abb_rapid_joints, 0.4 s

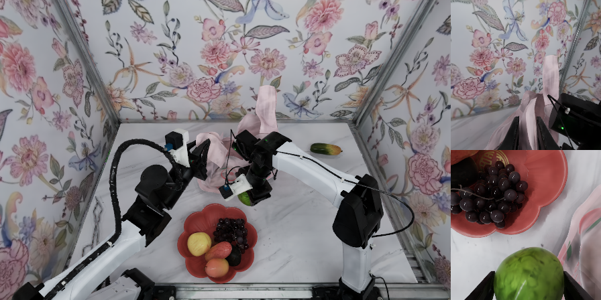R joints 43 113 104 -75 -7 -75, 278 -15 140, -2 18 -98, 89 45 6, 69. L joints -33 56 40 25 -3 -10, 311 117 356, 87 -48 14, -50 -85 18, 18. Camera -135 59 868, 64 0 -77, 0 -100 0
T_ROB_R: MoveAbsJ [42.6,112.7,104.0,-74.8,-7.2,-74.6], vmax, fine, tool0;
T_ROB_R: g_MoveTo 68.6;
T_ROB_L: MoveAbsJ [-32.8,56.3,39.9,24.6,-3.4,-10.1], vmax, fine, tool0;
T_ROB_L: g_MoveTo 17.9;

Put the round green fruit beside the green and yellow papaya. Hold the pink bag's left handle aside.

T_ROB_R: MoveAbsJ [33.6,108.5,101.6,-76.8,-6.6,-81.6], vmax, fine, tool0;
T_ROB_R: g_MoveTo 27.8;
T_ROB_L: MoveAbsJ [-26.2,51.7,31.9,34.6,1.1,-16.5], vmax, fine, tool0;
T_ROB_L: g_MoveTo 0.0;
